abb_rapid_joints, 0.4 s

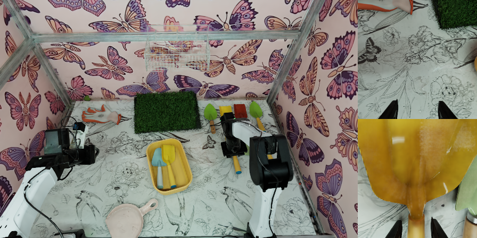R joints 6 116 79 -53 15 3, 371 -304 19, 3 -25 -97, 5 -97 25, 32. L joints 5 67 50 -35 12 5, 320 295 163, 62 -17 -76, -11 -99 13, 46. Camera -107 -40 888, 63 -1 -78, -2 -100 0
T_ROB_R: MoveAbsJ [6.1,115.9,78.9,-52.8,15.1,3.3], vmax, fine, tool0;
T_ROB_R: g_MoveTo 31.6;
T_ROB_L: MoveAbsJ [4.8,67.2,50.4,-34.8,12.4,4.7], vmax, fine, tool0;
T_ROB_L: g_MoveTo 45.7;

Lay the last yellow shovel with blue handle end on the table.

T_ROB_R: MoveAbsJ [7.9,111.7,88.9,-67.3,14.5,5.2], vmax, fine, tool0;
T_ROB_R: g_MoveTo 32.4;
T_ROB_L: g_MoveTo 45.5;
